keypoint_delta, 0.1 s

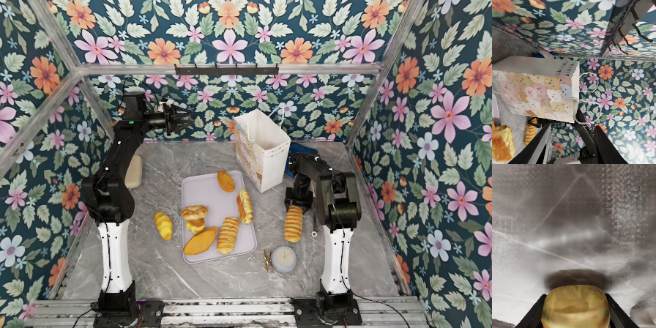R 197 873 475, -6 96 -27, 98 0 -21, 54. L -208 586 701, 92 17 36, 16 -98 5, 43. Camera 893, 0 77 63, 100 0 0

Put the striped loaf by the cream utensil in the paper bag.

R500500500512500497488500503 L500500500498513499502487501
